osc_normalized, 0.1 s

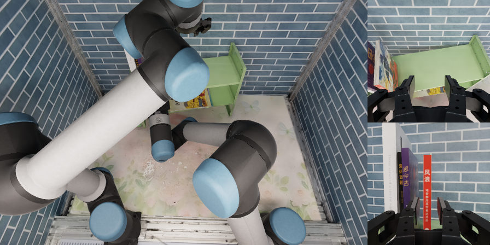R 472 168 398, 97 19 17, 19 -98 1, 26. L 478 39 612, 65 0 -76, 0 -100 0, 42. Camera -113 29 1000, 55 3 -83, 2 -100 -2

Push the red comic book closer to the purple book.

[-0.006, -0.001, 0.002, 0.000, 0.000, 0.000, 0.39, 0.000, 0.000, 0.000, 0.000, 0.000, 0.000, 0.00]
